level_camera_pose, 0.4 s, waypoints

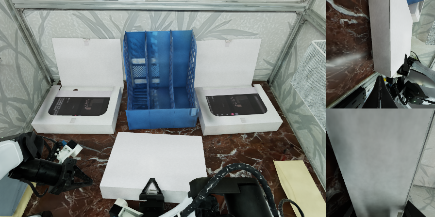R -27 634 259, -1 21 98, 1 -98 21, 62. L -219 603 265, 76 65 7, 64 -76 7, 0. Camera 707, 1 73 68, 100 -1 0
R493658315499521598501402521062 L445651316576565507564424507000

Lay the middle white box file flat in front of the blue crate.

R493658314498521598498402521021
